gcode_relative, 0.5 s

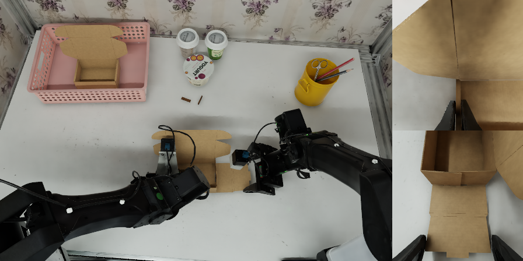R 245 -138 27, -2 61 -80, 100 1 -2, 76. L 249 64 39, 66 2 -76, -1 -100 -3, 5. Camera -24 -2 842, 44 0 -90, -1 -100 0

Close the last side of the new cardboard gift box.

T1 G91 G1 X-1.0 Y10.3 Z14.1 A-10.2 B0.3 C0.1 S71.1
T2 G91 G1 X-0.4 Y0.8 Z0.3 A0.0 B0.0 C0.0 S0.0
